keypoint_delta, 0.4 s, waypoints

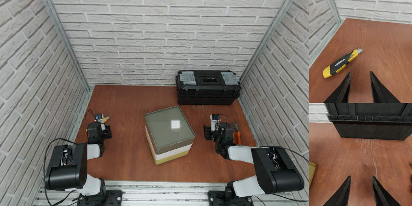R 332 805 482, -8 53 84, 100 0 10, 43. L -289 811 482, -10 54 84, 99 -3 14, 43. Camera 880, 1 77 64, 100 -1 0

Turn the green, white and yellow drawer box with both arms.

R503453488411461455362524458 L532449480601465469650525485
